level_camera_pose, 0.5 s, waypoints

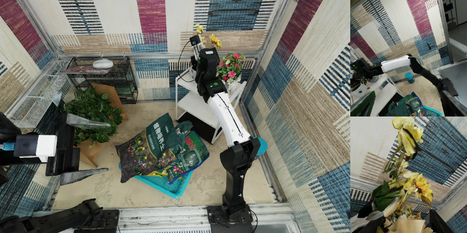R 135 381 674, 18 -5 98, 85 -49 -19, 60. L -159 311 165, 100 5 7, 5 43 -90, 91. Camera 893, -1 78 62, 100 1 0
R534595419518495598585451481060 L460578291600505507505543410091

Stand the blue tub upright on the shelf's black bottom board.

R534596419518495598585451481085 L460578291600505507505543410092
